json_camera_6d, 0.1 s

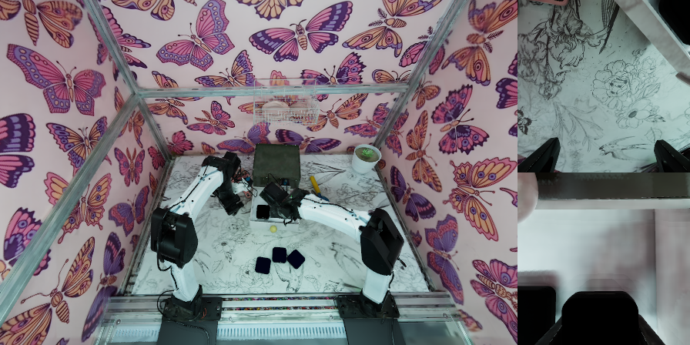R 97 154 876, 4 19 98, 100 5 -5, 56. L -120 130 855, 2 61 79, 60 63 -50, 82. Camera 898, -2 -63 -78
{"right": {"position": [0.097, 0.154, 0.876], "rotation": [0.062, -0.980, 0.191, 0.997, 0.054, -0.047], "gripper": 0.056}, "left": {"position": [-0.120, 0.130, 0.855], "rotation": [0.801, -0.481, 0.357, 0.599, 0.626, -0.499], "gripper": 0.082}}

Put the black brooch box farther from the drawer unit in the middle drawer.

{"right": {"position": [0.100, 0.169, 0.892], "rotation": [0.066, -0.980, 0.188, 0.997, 0.056, -0.059], "gripper": 0.015}, "left": {"position": [-0.120, 0.130, 0.855], "rotation": [0.801, -0.482, 0.356, 0.599, 0.626, -0.499], "gripper": 0.083}}
